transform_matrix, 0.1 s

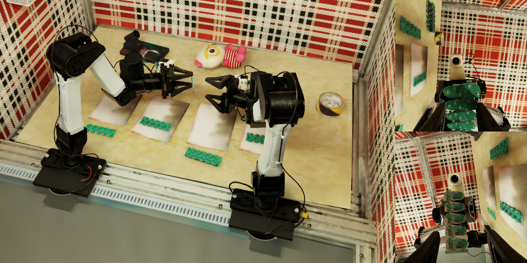R 293 -63 163, 27 96 -9, -15 -5 -99, 57. L 309 12 172, 34 -94 -1, 9 3 100, 36. Camera -705 -290 1068, 66 18 -73, 26 -97 0
right matrix: 0.949 -0.154 0.274 0.293 -0.285 -0.051 0.957 -0.063 -0.133 -0.987 -0.093 0.163; gripper: 0.057
left matrix: 0.935 0.095 0.343 0.309 0.342 0.026 -0.939 0.012 -0.098 0.995 -0.008 0.172; gripper: 0.036

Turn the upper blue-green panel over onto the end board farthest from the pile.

right matrix: 0.954 -0.115 0.276 0.292 -0.282 -0.039 0.959 -0.063 -0.100 -0.993 -0.069 0.172; gripper: 0.058
left gripper: 0.029
